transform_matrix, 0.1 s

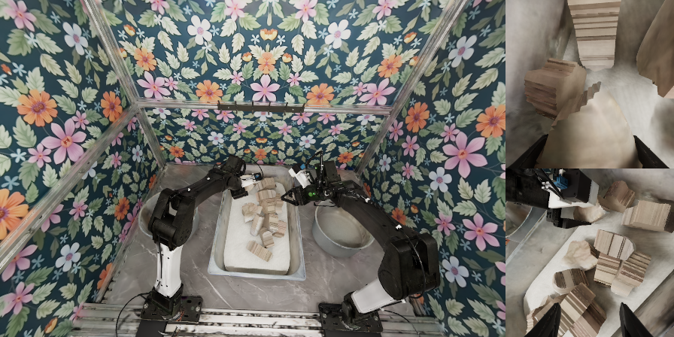R 356 -97 217, 28 72 -64, 63 -64 -44, 51. L 471 95 117, 48 -29 -83, -87 -31 -39, 70. Camera -118 34 865, 69 2 -72, 4 -100 1
right matrix: 0.723 0.630 0.283 0.356 0.275 -0.638 0.719 -0.097 0.634 -0.442 -0.635 0.217; gripper: 0.051
left matrix: 0.142 -0.867 0.478 0.471 -0.907 -0.307 -0.288 0.095 0.397 -0.393 -0.830 0.117; gripper: 0.070

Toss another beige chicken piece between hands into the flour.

right matrix: 0.723 0.630 0.283 0.356 0.275 -0.638 0.719 -0.097 0.634 -0.442 -0.635 0.216; gripper: 0.052
left matrix: 0.142 -0.867 0.478 0.472 -0.907 -0.307 -0.289 0.094 0.397 -0.392 -0.830 0.116; gripper: 0.087
